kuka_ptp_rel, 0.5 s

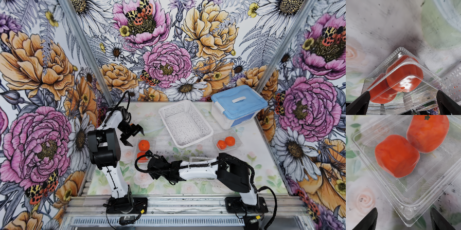R joints 74 120 77 -7 19 21, 195 181 54, 48 49 -73, 72 -69 1, 69. L joints 9 113 88 -74 22 -33, 338 291 97, -9 -39 -92, 69 -69 23, 91. Camera -120 74 891, 64 0 -77, 0 -100 0

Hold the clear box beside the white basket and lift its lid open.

R: PTP_REL {A1 4.96, A2 -0.49, A3 -4.29, A4 4.35, A5 0.50, A6 -6.33}
R: GRIP(60.2)
L: PTP_REL {A1 -13.65, A2 -4.66, A3 2.62, A4 -4.42, A5 -15.86, A6 -4.13}
L: GRIP(91.5)
